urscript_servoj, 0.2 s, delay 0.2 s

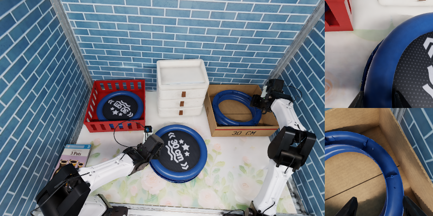R joints -13 131 119 -42 5 4, 567 -457 145, 55 -20 -81, -34 -94 1, 57. L joints -40 80 40 -13 -19 -37, 292 122 96, 64 -12 -76, -2 -99 15, 37. Camera -76 72 885, 62 1 -79, 5 -100 3
servoj([-0.2321, 2.2802, 2.0767, -0.7281, 0.0885, 0.0678]) # right
rq_move(90) # right
servoj([-0.7014, 1.3961, 0.7009, -0.2302, -0.3363, -0.6505]) # left
rq_move(150) # left

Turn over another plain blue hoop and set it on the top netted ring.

servoj([-0.2310, 2.2760, 2.0768, -0.7296, 0.0936, 0.0713]) # right
rq_move(87) # right
servoj([-0.6868, 1.4008, 0.7185, -0.2978, -0.3050, -0.6436]) # left
rq_move(255) # left
